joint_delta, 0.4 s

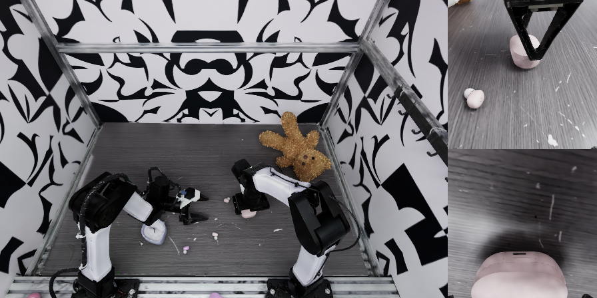R joints 29 100 64 -53 0 17, 263 -162 39, -2 -1 -100, 20 -98 0, 77. L joints -27 117 36 51 59 26, 269 5 41, -1 -96 -27, -100 0 2, 78. Camera -116 -61 891, 62 -1 -78, 0 -100 1

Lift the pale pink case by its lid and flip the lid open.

R500508490523505493499 L500500500500500500499
